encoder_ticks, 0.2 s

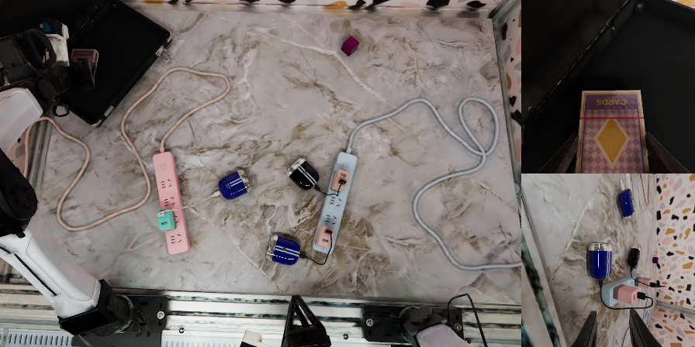R joints 114 95 54 -66 55 33, 36 -55 107, 82 17 -55, 57 -8 82, 29. L joints 19 131 90 -7 12 14, 555 468 41, 70 1 -72, 2 -100 0, 56. Camera 132 8 769, 23 2 -97, 4 -100 -1
3350,3132,2660,1296,2669,2426,29,2265,3543,3070,1969,2187,2213,56

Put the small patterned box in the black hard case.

3350,3132,2660,1296,2669,2426,28,2263,3579,3082,2032,2234,2230,40
